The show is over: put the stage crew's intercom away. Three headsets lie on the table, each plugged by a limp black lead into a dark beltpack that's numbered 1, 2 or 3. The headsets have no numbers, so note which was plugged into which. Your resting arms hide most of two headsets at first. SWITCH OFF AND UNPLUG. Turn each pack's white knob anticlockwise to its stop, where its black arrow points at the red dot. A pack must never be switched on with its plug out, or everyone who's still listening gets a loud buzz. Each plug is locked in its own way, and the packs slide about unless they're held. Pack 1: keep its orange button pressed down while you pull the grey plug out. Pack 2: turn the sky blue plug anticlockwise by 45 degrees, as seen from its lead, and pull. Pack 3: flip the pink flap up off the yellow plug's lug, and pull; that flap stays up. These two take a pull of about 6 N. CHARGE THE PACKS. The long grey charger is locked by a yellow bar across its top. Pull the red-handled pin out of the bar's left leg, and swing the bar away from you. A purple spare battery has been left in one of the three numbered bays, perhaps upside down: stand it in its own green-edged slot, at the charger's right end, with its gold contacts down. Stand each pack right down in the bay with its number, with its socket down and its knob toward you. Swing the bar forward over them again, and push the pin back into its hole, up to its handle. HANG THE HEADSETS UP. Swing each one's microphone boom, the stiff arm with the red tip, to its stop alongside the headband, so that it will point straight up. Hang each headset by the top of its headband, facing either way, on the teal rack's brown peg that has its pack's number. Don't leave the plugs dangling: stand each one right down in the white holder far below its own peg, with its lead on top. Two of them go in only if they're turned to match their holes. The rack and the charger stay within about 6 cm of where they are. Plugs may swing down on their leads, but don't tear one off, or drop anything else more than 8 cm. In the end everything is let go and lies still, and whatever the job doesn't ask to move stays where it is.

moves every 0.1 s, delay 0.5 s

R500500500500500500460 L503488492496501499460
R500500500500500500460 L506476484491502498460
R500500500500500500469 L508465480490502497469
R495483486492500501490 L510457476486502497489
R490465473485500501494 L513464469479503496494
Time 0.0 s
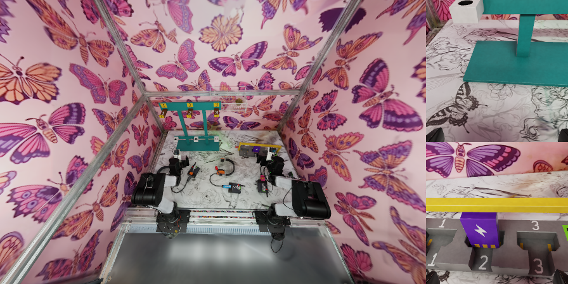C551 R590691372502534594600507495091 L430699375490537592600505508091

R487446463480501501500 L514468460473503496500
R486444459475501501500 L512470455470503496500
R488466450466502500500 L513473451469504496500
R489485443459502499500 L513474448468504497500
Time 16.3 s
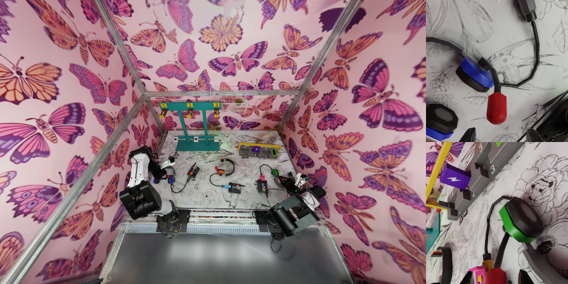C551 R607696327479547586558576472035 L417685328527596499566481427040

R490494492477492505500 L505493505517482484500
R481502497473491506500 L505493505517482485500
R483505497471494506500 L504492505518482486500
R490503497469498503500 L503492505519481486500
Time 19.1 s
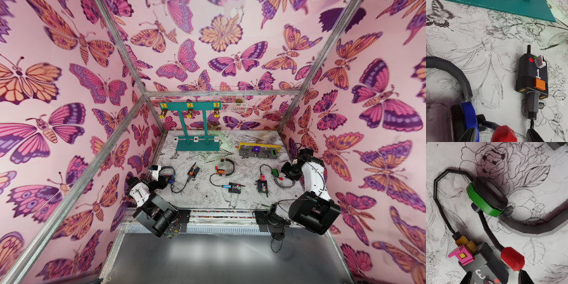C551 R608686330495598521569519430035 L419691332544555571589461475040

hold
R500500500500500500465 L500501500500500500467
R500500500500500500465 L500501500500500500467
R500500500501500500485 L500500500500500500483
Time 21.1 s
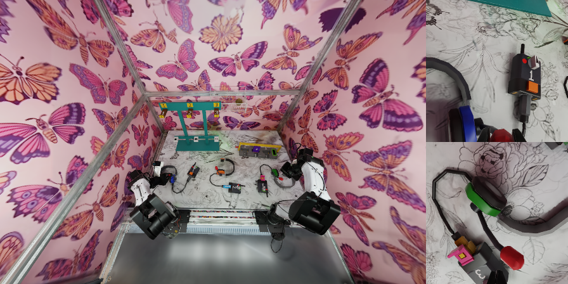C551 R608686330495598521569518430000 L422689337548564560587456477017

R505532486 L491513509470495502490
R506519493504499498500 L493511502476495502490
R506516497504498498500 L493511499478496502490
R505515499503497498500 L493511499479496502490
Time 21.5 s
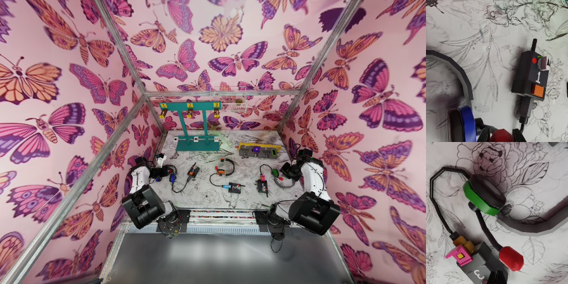C551 R607691328494598519568518429000 L422691344547578541587452490017

R504517498502498499500 L494512499479497502490
R503514499503498499500 L494511497481497502490
R503511501503498499500 L494510496482497502490
R503509502503498499500 L494510495483497502490
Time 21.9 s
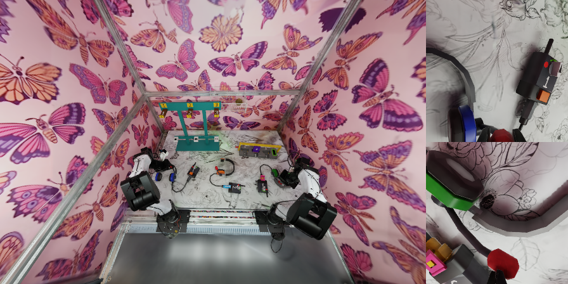C551 R607700322494598518567517428000 L421693349546585524588453501017

R503508502 L495510495483498502490
R503508502 L495510494484498502490
R502509502 L495510494484498501490
R502509502 L495510494484498501490
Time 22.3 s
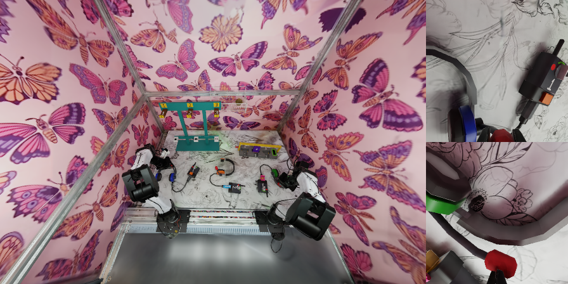C551 R607705320495598518567517428000 L421695351545588513588454508017

R501507502 L495509493486498501490
R502504503 L495508491488499502490
R501503503 L495506490490499502490
R501503503 L495506490491499502490
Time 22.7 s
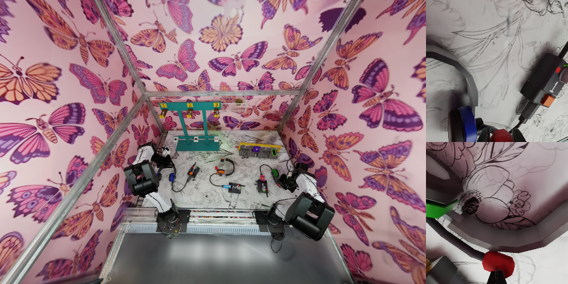C551 R607708320495598519568517429000 L421696353545589505588455512017

R501503502 L496505490492499501490
R501503503 L496505490492499501490
R501503503 L496505491493499501490
R501503502 L497504492494500501490
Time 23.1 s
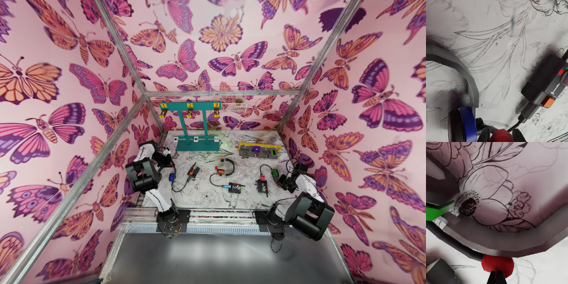C551 R607709319495598520568518429000 L421697353544590501589456515017

R501503501 L499503494496500501490
R501503500 L499502496
R501503500 L499501498
R500503500
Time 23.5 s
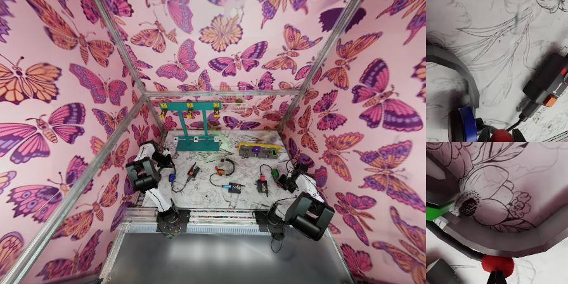C551 R607709320495598520568518429000 L420697353544590498589457517017

R500503500
R500503500
R500503500
R501503499
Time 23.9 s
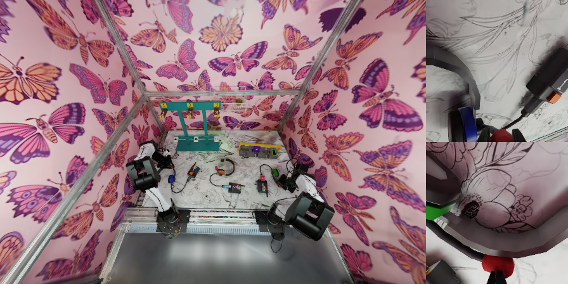C551 R607709320495598521569519430000 L420698351543590494589458519017

R501503500
R500503500
R499488499498500500530 L500500501501500500519
R498474499498499499530 L500500501501500500519
R490465494495497498521 L500500501501500500514
R480460489492494498500 L500498503
R469466485491491498500 L500498504
R466475480489491499500 L500498503
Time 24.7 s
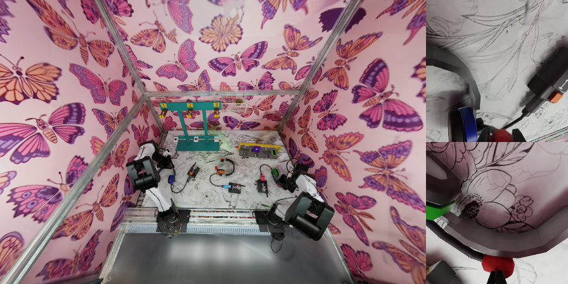C551 R607708321494597522569520430009 L420698351543590494589459519021

R467483477488491498500 L495485502502500504500
R472484479489492497500 L491473501502500508500
R483485484492496497500 L491472501502500508500
R485484486494495496500 L495474498503500513500
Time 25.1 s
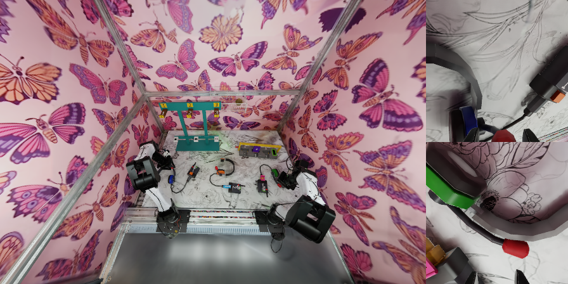C551 R603699322495598520576517437029 L420699350543590493589459519035

R485484486494494495500 L500482493501499516500
R487485489496495496500 L502489493500499514500
R489485489496496496500 L501493494500499515500
R491485489497496496500 L498496496500498516500
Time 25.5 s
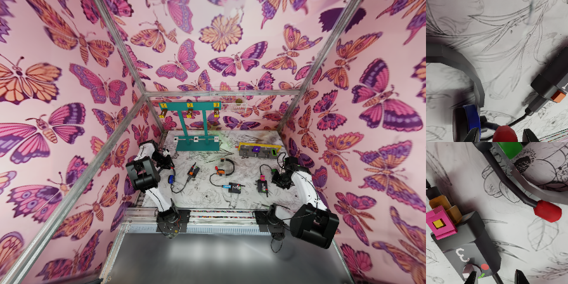C551 R592698318493599510584511447029 L418695352538592496591463518035

R489485490497495495500 L498496496501498516500
R493485491498497496500 L498495498502498513500
R496486492498498496500 L496495499502498511500
R497487492498498496500 L496496500502498511500
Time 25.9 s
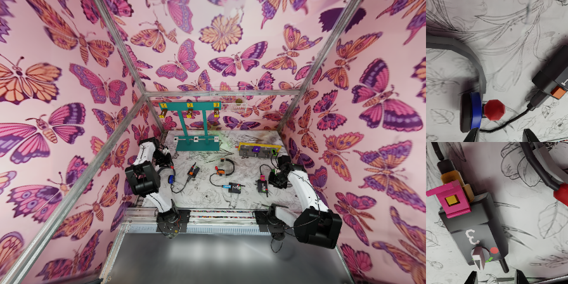C551 R588697317495600505588507454029 L418690350526596497595475517035

R495486492498497496500 L498496499502499511500
R494486492498497496500 L498495499502499512500
R495486492498497496500 L498494499502499512500
R498488493498499497500 L497496500502499509500
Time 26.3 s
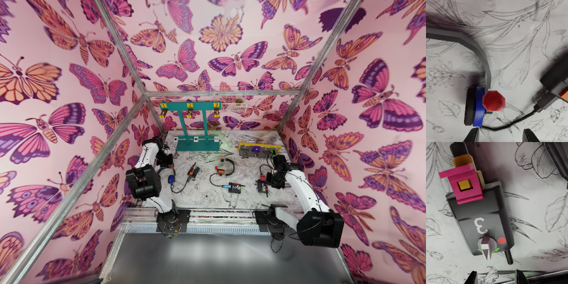C551 R584696315497600503592504461029 L419689349515599498598486517035

R501489493499501497500 L496497500502498506500
R503490494499502497500 L495498501502498504500
R503490494499502497500 L496497501502499503500
R503490494499502498500 L497497501502499503500
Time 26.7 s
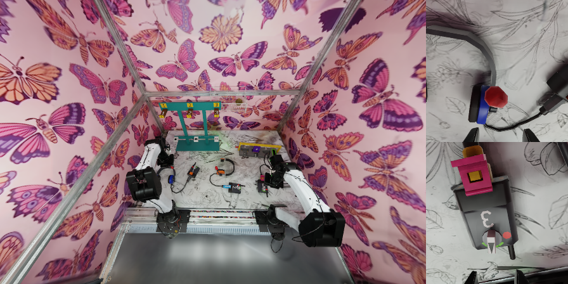C551 R581695315498600501594502467029 L420688348505600499598495517035

R503489495499502498500 L498497501501500503500
R502491495 L498498501
R501494496
R501497496
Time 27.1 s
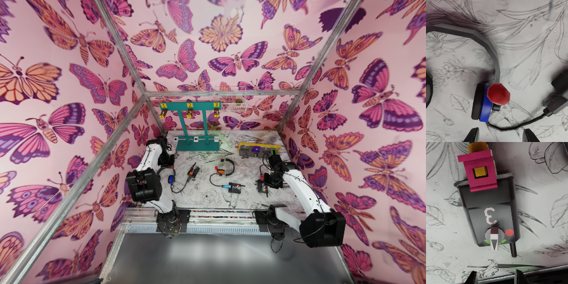C551 R581694315499600501595501468029 L419688347502600498598498517035

R501499498
hold
hold
hold
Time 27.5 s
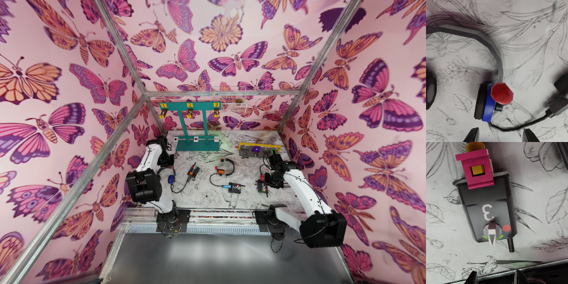C551 R581692314500600501594500467029 L419688347500600499598500518035

hold
hold
hold
hold
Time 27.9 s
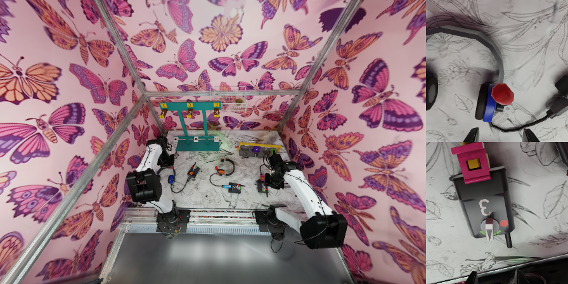C551 R581692313501600500594499467029 L419688348499600499598501517035

hold
hold
L500499501501500500465
L500499501501500500465
L500499501501500500485
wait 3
L500513503
L500527506
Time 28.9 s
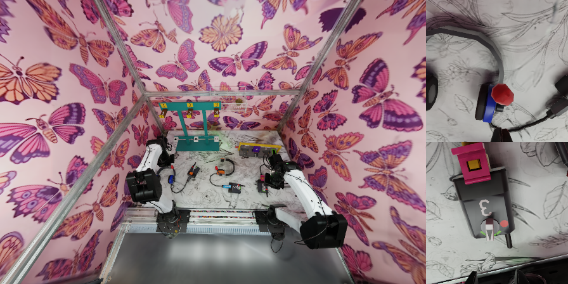C551 R581692313501600500594499467029 L419688348499600500598501517000

L500537513
L500541521
R497513501 L499538523
R495523502 L499534518
R494531501500500501500 L500528512
R494531500 L500524508
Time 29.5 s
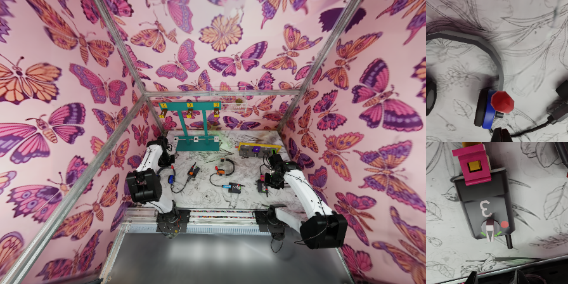C551 R581692313501600500594499467029 L419692349499600501598501517000

R495524502 L500521505
R495521502 L500521503
R496519500 L500521502497499499500
R497519497 L501522501497499499500
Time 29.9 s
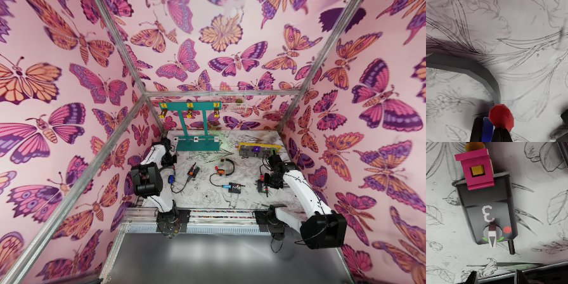C551 R580696314501600501595500468029 L419700355499600502599501517000

R498518496 L501521500497499499500
R498517496 L501520499497499499500
R498517496 L501520499496500499500
R498517495 L501521498496500499500
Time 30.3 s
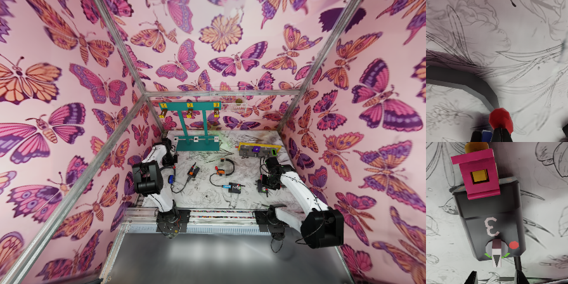C551 R579701315500600503595501468029 L419703357499600503599501517000

R498514495 L501519497496500499500
R498511494 L502516496496500499500
R499508494 L502514496496500499500
R499508493497500500500 L502513495496500499500
